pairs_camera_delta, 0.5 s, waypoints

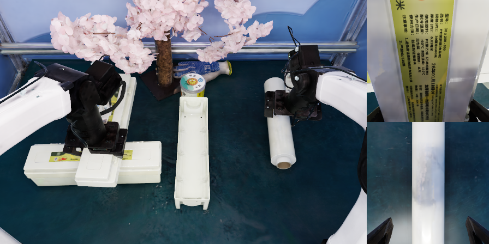R 285 -27 837, 5 23 97, 100 7 -6, 92. L -193 74 714, 1 56 83, 100 4 -3, 86. Camera 739, 0 -63 -78

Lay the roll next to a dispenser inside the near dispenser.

R: position x=+2 y=+4 z=+46 rotation rx=+1.8 ry=-0.2 rz=+0.7 grip=-1 | L: position x=+0 y=+0 z=+0 rotation rx=-0.1 ry=+0.0 rz=+0.0 grip=-42
